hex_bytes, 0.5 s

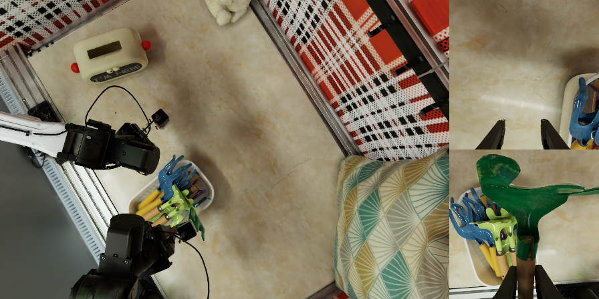R -134 689 -158, 31 94 17, 46 1 -89, 17. L -207 767 66, 20 97 16, 67 -1 -74, 35. Camera 892, 0 100 6, 100 0 0

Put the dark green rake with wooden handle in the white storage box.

6A76AC96B8838A1666FFF800800800800800800952
